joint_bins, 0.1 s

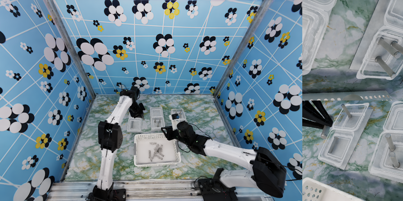R joints 42 76 39 7 3 33, 303 -46 168, 68 54 -49, 33 -83 -45, 30. L joints -20 133 131 -80 20 -39, 433 90 138, -1 -36 -93, 31 -89 34, 11. Camera -74 84 878, 66 -7 -75, -10 -99 1

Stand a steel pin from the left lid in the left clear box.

129 130 124 141 130 121 86 129 129 129 126 137 119 0
